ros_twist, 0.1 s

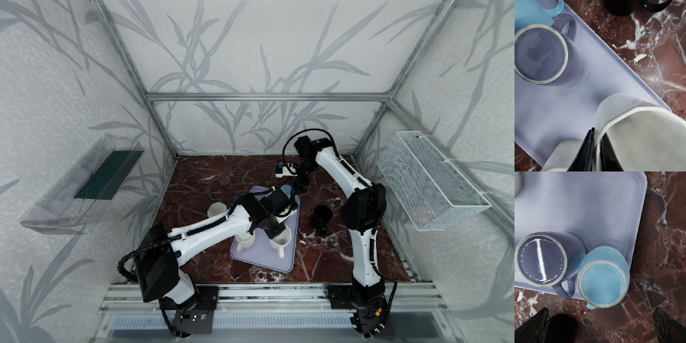R 409 -103 145, -4 31 -95, 99 -8 -6, 94. L 221 -13 139, 21 -34 -92, -86 -50 -1, 7. Camera -49 60 799, 64 0 -77, 0 -100 0

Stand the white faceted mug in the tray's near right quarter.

right_twist: {linear: {x: -0.005, y: 0.019, z: 0.016}, angular: {x: -0.10, y: 0.00, z: -0.72}}
right_gripper: {position: 0.094}
left_twist: {linear: {x: 0.004, y: -0.004, z: -0.013}, angular: {x: 0.00, y: 0.00, z: 0.00}}
left_gripper: {position: 0.000}
